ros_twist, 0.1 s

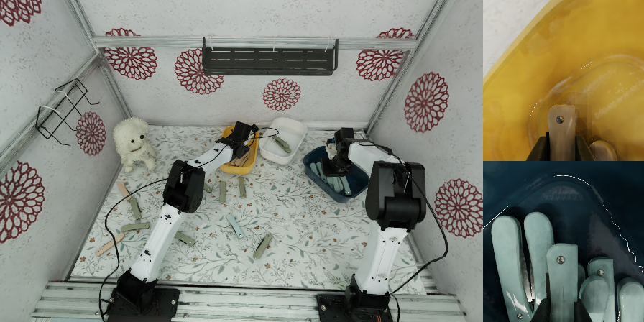R 460 -321 38, 30 0 -95, 2 -100 0, 22. L 627 58 29, 76 5 -65, -44 -69 -58, 22. Camera -102 6 792, 63 3 -77, 3 -100 -1

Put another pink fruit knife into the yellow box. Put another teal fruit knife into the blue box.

right_twist: {linear: {x: -0.005, y: -0.001, z: -0.005}, angular: {x: 0.00, y: 0.00, z: 0.00}}
right_gripper: {position: 0.000}
left_twist: {linear: {x: -0.001, y: -0.008, z: -0.009}, angular: {x: 0.00, y: 0.00, z: -0.03}}
left_gripper: {position: 0.012}
